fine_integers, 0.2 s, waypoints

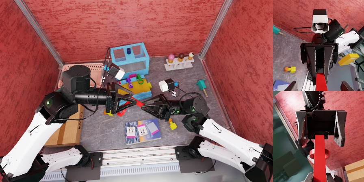R 117 -28 396, -3 96 28, 87 16 -46, 14. L 132 16 437, 2 -96 -28, -87 -16 47, 52. Camera -119 4 887, 53 -1 -85, -6 -100 -2
11665,-2825,39561,-11384,-6970,-8871,1358,13243,1638,43658,16774,-9481,7368,5221

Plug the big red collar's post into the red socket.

11652,-2824,39581,-11378,-6974,-8873,0,13237,1633,43661,16772,-9482,7368,4552
